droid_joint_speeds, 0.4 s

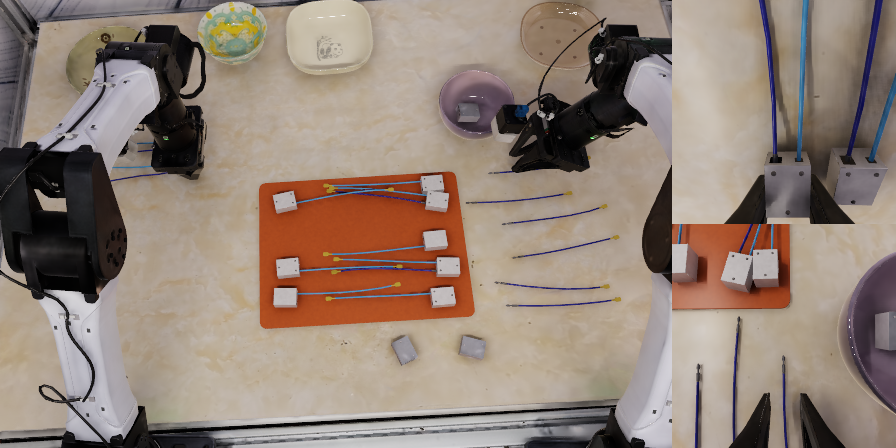R joints -2 134 107 -70 -34 -98, 434 -231 42, -5 56 -83, 100 7 -1, 23. L joints -3 134 107 -66 0 -96, 438 275 18, -2 -1 -100, 100 3 -2, 24. Camera 6 12 853, 37 4 -93, 1 -100 -4

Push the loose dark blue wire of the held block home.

[0.00, 0.00, 0.00, 0.00, 0.00, 0.00, 0.74, 0.00, 0.00, 0.00, 0.00, 0.00, 0.00, 1.00]
